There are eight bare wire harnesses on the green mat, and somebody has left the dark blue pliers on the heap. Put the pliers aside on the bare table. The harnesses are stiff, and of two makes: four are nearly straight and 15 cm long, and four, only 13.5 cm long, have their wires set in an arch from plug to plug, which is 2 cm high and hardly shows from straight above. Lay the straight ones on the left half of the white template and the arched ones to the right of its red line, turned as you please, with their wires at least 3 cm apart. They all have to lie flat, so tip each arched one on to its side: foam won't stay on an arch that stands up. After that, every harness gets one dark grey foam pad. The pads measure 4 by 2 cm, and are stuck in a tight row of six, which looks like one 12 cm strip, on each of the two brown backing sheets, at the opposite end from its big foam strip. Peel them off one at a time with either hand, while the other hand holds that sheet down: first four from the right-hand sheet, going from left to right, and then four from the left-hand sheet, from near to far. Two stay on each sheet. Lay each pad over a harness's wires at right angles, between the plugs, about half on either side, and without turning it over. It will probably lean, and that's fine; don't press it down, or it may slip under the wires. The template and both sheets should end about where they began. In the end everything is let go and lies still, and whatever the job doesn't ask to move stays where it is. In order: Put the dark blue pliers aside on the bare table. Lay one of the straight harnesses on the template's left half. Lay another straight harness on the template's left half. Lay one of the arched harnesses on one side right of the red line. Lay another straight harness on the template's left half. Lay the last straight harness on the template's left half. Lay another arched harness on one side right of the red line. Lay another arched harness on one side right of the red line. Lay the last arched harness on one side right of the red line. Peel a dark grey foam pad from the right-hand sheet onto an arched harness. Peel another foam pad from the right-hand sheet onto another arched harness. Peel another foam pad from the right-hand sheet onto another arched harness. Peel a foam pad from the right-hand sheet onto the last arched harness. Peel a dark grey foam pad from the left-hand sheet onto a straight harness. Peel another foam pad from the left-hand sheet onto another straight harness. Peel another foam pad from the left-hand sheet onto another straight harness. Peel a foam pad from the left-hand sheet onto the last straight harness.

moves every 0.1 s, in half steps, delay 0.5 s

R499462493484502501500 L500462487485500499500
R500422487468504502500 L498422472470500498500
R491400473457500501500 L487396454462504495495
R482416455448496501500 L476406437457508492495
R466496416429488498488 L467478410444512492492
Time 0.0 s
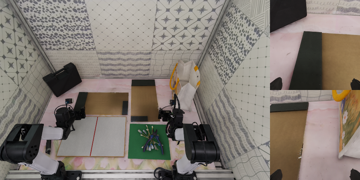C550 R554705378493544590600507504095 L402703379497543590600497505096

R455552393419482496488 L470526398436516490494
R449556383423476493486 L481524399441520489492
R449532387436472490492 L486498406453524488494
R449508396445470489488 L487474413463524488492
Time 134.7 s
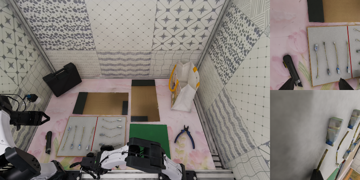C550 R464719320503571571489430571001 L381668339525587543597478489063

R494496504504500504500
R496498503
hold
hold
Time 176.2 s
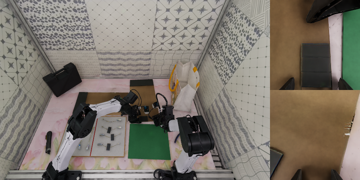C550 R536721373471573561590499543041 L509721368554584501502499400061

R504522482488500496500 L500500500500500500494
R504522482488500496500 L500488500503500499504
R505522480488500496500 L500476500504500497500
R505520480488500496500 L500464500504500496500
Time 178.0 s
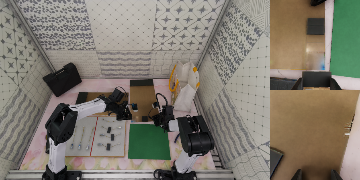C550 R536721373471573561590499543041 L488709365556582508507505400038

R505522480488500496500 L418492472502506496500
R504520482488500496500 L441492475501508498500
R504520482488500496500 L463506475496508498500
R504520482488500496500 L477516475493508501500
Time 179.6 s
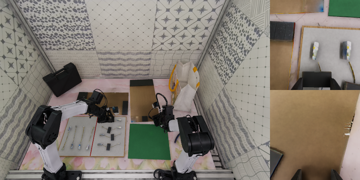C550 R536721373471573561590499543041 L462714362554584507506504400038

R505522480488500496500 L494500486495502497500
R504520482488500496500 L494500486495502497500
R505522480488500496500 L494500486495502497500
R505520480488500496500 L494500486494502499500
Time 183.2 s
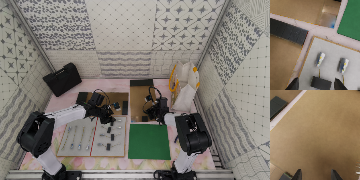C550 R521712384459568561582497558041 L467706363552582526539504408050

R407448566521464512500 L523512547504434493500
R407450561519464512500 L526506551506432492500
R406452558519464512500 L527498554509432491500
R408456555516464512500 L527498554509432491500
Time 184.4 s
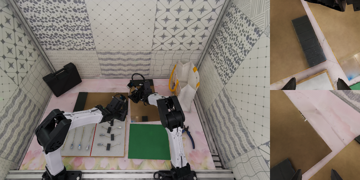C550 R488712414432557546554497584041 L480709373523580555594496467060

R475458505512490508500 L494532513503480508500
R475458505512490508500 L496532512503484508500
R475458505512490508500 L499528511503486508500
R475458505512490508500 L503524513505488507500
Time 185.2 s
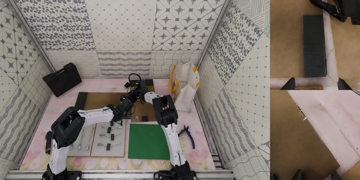C550 R484720417431560540550501586041 L482715376507582557600495495060

R500484509 L499526511504494509500
R502490505 L499524511504494509500
R501494503 L501518512505494507500
R502496501 L499514511505494507500
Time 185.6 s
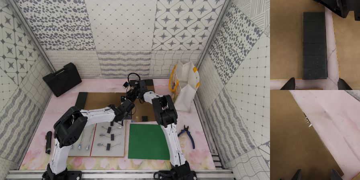C550 R481718417428558538547500588041 L482717376505582557600496497060

R503496499 L499510511506494505500
R503498499 L499510511508494506500
L499510511506494505500
L499510511508494506500
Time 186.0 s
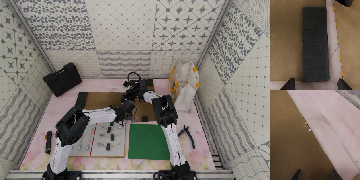C550 R481716418427556540547498588041 L482720376504583556600498497060

L502508510506496505500
L504504506505496503500
R503496499 L504498506
R502494501 L502494505
R502494501 L503496504
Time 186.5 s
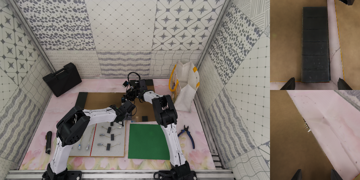C550 R481716418427556540547498588041 L481721377502583556600499498060

R501492503
R501492503
R501496503
hold
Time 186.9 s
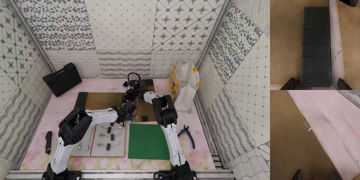C550 R481717418427556539547499588041 L482721377499581558600501500060

hold
hold
R501514503496500498500
R499528502
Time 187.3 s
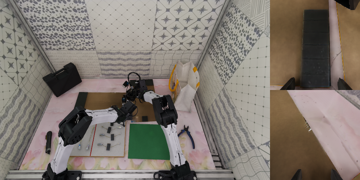C550 R481716418427556540547499588041 L482721378500581559600501500060

R499538502495500497500
R499546502493500496500
R501558498493500496500
R504572493493498496500
R504574491493498496500 L501502498500502500472
R504572491493498496500 L498502499500502500472
R505566489491498496500 L498502499500502500485
R504560491491498496500 L499502497498502499495
R504560491490498497500 L499502497498502499495
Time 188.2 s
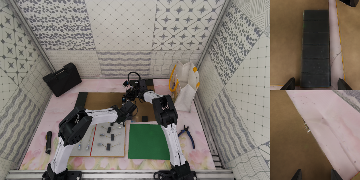C550 R481716419427555540547498588041 L482721378500581559600501500060

R504560491490498497500 L498502499500500500495
R504552491493498496500 L496490498501500498505
R504532493 L496478498502500496500
R504532493494500495500 L496466498504500496500
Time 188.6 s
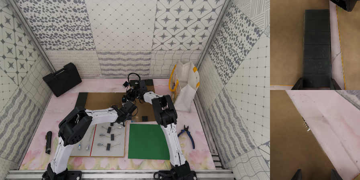C550 R481717419427555541547498588041 L482721378500581559600500500038

R506532492494500495500 L496456498505500494500
R506532492494502495500 L491428491509500491500
R507530490492502494500 L486402484512500486500
R507530490492502494500 L484402483513500487500
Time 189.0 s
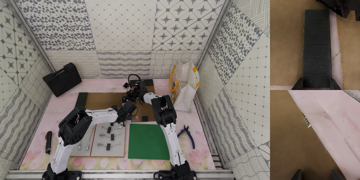C550 R481720418426555539546499589041 L482721378500581559600500500037

R507528490492502494500 L466418479510500489500
R507528490492502494500 L447446472508500493500
R505528489492502494500 L426470465503500499500
R507528490492502494500 L420476467
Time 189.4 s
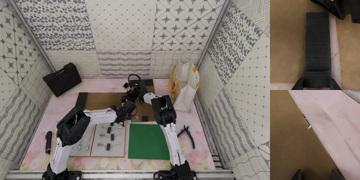C550 R480720419426554539546499589041 L481716377502580560600497500037

R507528490492502494500 L420474476504500497500
R507528490492502494500 L420474476504502497500
R505528489492502494500 L423476475
R507528490492502494500 L424478473503504499500
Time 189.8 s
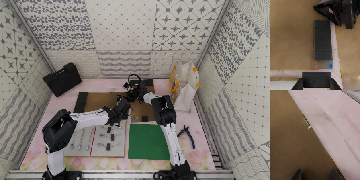C550 R480720419426554539546499589041 L474708371506578562600494499037

R507528490492502494500 L425480472
R507528490492502494500 L425482472503502499500
R507528490492502494500 L423484471502502501500
R507528490492502494500 L423486471
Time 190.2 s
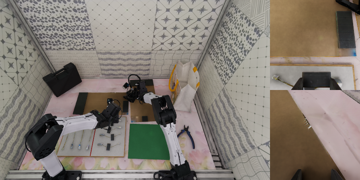C550 R480720419426554539546499589041 L460707365505579562600495499037

R505528489492502494500 L423488471502504501500
R507528490492502494500 L422490468
R507528490492502494500 L423492466501506503500
R507528490492502494500 L424494464498506504500
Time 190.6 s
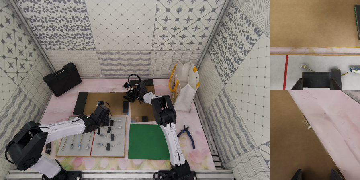C550 R480720419426554539546499589041 L447706360504579561600495500037

R507528490492502494500 L423496462497508505500
R507528490492502494500 L422500459496508504500
R507528490492502494500 L424504455496508504500
R507528490492502494500 L425504454495508506500
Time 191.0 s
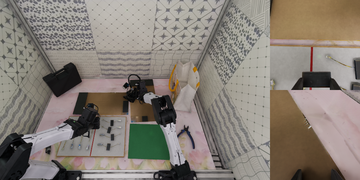C550 R480720419426554539546499589041 L434706355503579561600495501037

R507528490492502494500 L427506455493510505500
R507528490492502494500 L427506453493512505500
R507528490492502494500 L430508452493512505500
R507528490492502494500 L435510452494514504500
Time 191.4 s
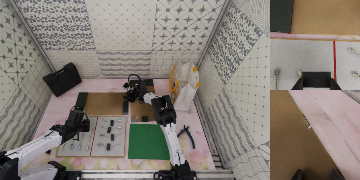C550 R480720419426554539546499589041 L420705350502579562600496502037

R507528490492502494500 L438514454494516504500
R507528490492502494500 L448520456495516502500
R507528490492502494500 L470518465495518502500
R507528490492502494500 L495522479496520498500
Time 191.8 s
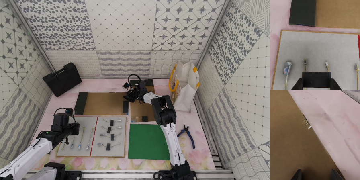C550 R480720419426554539546498589041 L405704345499579561600499504037

R507528490492502494500 L505524489498518499500
R507528490492502494500 L506532492501514498500
R507528490492502494500 L502530496503508499500
R507528490492502494500 L498518504504506500500
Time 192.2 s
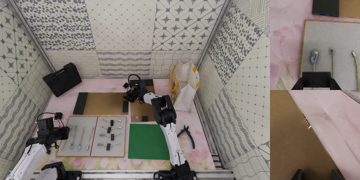C550 R480720419426554539545498589041 L393707339497581558600501505037

R507528490492502494500 L499506511507504499500
R507528490491502496500 L499502511509502500500
R507528490491502496500 L501506507507502499500
R507528490492502494500 L502508505507502499500
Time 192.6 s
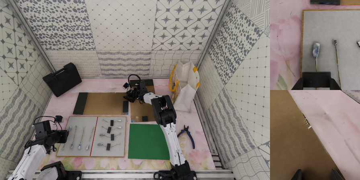C550 R480720419426554539545498589041 L393712336501583556600500499037

R507528490492502494500 L501506507507502499500
R507528490492502494500 L501506507507502499500
R507528490492502494500 L501506507
R507528490492502494500 L501506507
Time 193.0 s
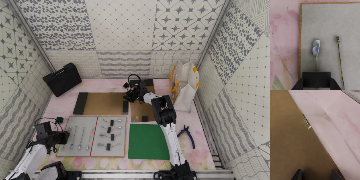C550 R480720419426554539545498589041 L393714336501583556600500498037

R507528490491502496500 L500502504
R507528490492502494500 L500498504
R507528490492502494500 L500496504
R507528490492502494500 L502496505
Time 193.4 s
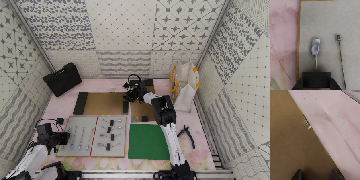C550 R480720419426554539545498589041 L393716336501582557600500497037

R507528490492502494500 L503496504
R507528490492502494500 L503498504
R507528490491502496500
R507528490491502496500
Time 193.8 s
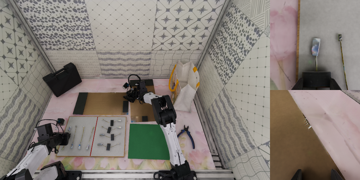C550 R480720419426554539545498589041 L393717336501582557600500497037

R507528490492502494500
R507528490492502494500
R507528490492502494500
R507528490492502494500
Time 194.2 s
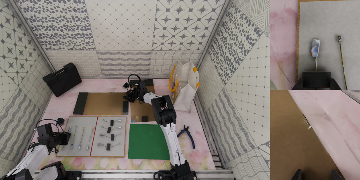C550 R480720419426554539545498589041 L393717337502581558600500497037

R507528490491502496500
R507528490492502494500 L498498499499500502514
R507528490492504494500 L498500499499500502513
R507528490492504494500 L499500497497500501509
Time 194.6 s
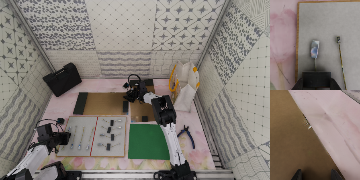C550 R480720419425554539545498589041 L393717337502581559600499497037

R507528490492502494500
R507528490492502494500
R507528490492502494500
R507528490492504494500 L498480499
R507528490492504494500 L498460499
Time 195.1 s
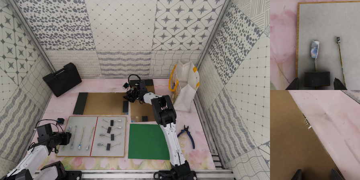C550 R480720419425554539545498589041 L393717337502581559600500496049

R507528490491502496500 L513430511
R507528490491502496500 L527416518502498501500
R507528490492504494500 L553442524
R507528490492504494500 L564476523496492496500
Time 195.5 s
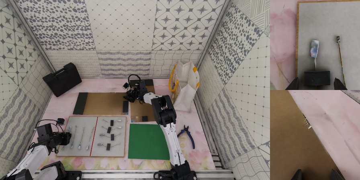C550 R480720419425554539545498589041 L393717337503581558600499496049

R507528490492502494500 L568502525494488495500
R507528490492502494500 L564504534496484494500
R507528490492504494500 L559494547503482495500
R507528490492504494500 L559482561511480496500
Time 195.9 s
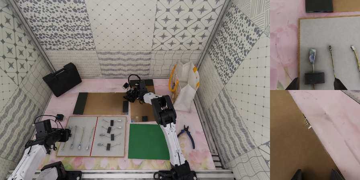C550 R480720419425554539545498589041 L397704341503579561600502493049

R507528490492504494500 L563480567513480495500
R507528490492504494500 L566478569515482496500
R507528490491504496500 L567480567516482495505
R507528490492504494500 L570480566514484494505
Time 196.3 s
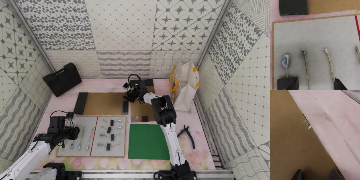C550 R480720419425554539545498589041 L411708342506584554599499489049

R507528490492504494500 L571482564514484494500
R507528490492504494500 L573482565512484495500
R507528490492504494500 L574484562512486495500
R507528490492504494500 L575486560512486495500
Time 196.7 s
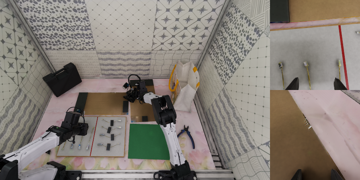C550 R480720419425554539545498589041 L423709349505584555600500491052

R507528490491504496500 L574490557512488495500
R507528490492504494500 L575492555510488494500
R507528490492504494500 L576494553509488496505
R507528490492504494500 L578494554509490496505
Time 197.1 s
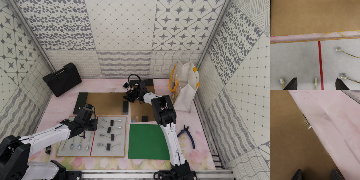C550 R480720419425554539545498589041 L435708356505582556600499493054

R507528490491504496500 L579496553509490496500
R507528490492504494500 L576498549508490497500
R507528490492504494500 L576500549505490498500
R507528490492504494500 L575502546505492498500
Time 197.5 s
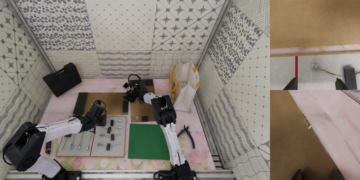C550 R480720419425554539545498589041 L448709364505581558600498494056

R507528490492504494500 L573506543503492499500
R507528490492504494500 L571510537502492501500
R507528490492504494500 L570516535501492503500
R507528490492504494500 L563522531500492504500
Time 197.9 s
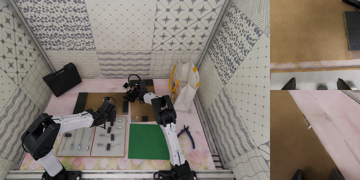C550 R480720419425554539545498589041 L462708371507579561600495495058

R507528490492504494500 L543522521499492506500
R507528490492504494500 L522534513496492507500
R507528490492504494500 L509542504496494509500
R507528490492504494500 L503542504496494509500
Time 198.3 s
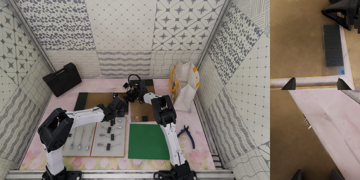C550 R480720419425554539545498589041 L475708379508578562600493496058

R507528490492502494500 L504542502496494509500
R507528490492504494500 L505534503496496507500
R507528490492504494500 L505528503499496506500
R507528490492504494500 L504526500499496506500
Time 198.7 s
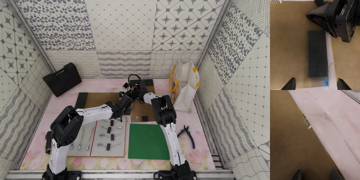C550 R480720419425554539545498589041 L481711382507579561600494497058

R507528490491504496500 L503528499499496506500
R507528490492504494500 L502524501499496506500
R507528490492504494500 L502524501499496506500
R507528490492504494500 L504524502499496506500
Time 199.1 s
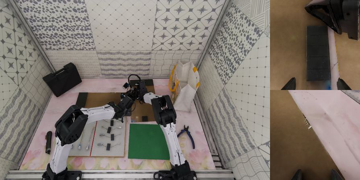C550 R480720419425554539545498589041 L481716382504580559600497497058

R507528490492504494500 L502522501499496506500
R507528490492504494500 L500518500499496506500
R507528490492504494500 L501516498500496504500
R507528490492504494500 L500512500500496504500
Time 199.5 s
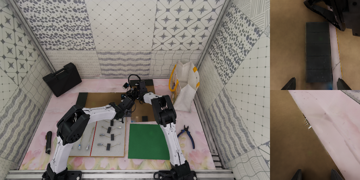C550 R480720419425554539545498589041 L481718382503581558600498497058

R507528490492504494500 L500512500500496504500
R507528490492504494500 L500512500500496504500
R507528490492502494500 L500512500
R507528490492504494500 L499508497
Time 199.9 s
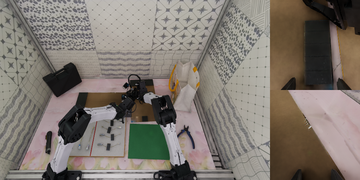C550 R480720419425554539545498589041 L481720382503582558600499497058

R507528490492504494500
R507528490492504494500
R507528490492504494500
R507528490492504494500
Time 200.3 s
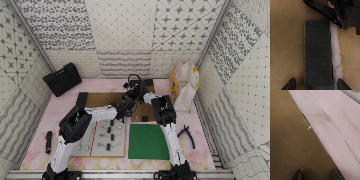C550 R480720419425554539545498589041 L482721382501582558600500498058

R507528490492504494500
R507528490492504494500 L502498501500500500474
R507528490492504494500 L502500501500500500474
R507528490492504494500 L502500501500500500486
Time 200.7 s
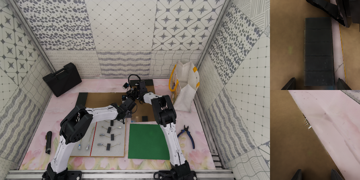C550 R480720419425554539545498589041 L481721382500582558600501499058

R507528490491504496500 L500502500500500500494
R507528490491502496500 L500502500500500500494
R507528490491502496500 L500502500500500500495
R507528490491502496500 L500490500501500498505
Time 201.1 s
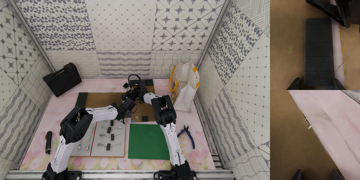C550 R480720419425554539545498589041 L482721382500582558600501499038

R507528490491502496500 L498478499504500497500
R507528490491502496500 L498468499504500496500
R507528490491502496500 L498456499506500492500
R505528489491502496500 L493424492511500487500
R507528490491502496500 L490390484515500483500
R507528490491502496500 L469390469514500485500
R507528490491504496500 L454408462513498487500
R507528490491502496500 L438448454508498493500
R507528490491502496500 L430476452
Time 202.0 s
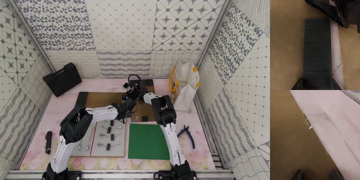C550 R480720419425554539545498589041 L482720382501581559600500499038

R505528489491502496500 L428484455504498497500
R507528490491502496500 L429478458
R507528490491502496500 L428472464505498494500
R507528490491502496500 L429472463504498496500
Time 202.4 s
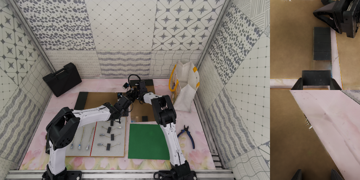C550 R480720419425554539545498589041 L475707376504578562600495499038

R507528490491502496500 L432476462
R507528490491504496500 L432482457
R507528490491502496500 L429486454501502498500
R507528490491502496500 L431488455
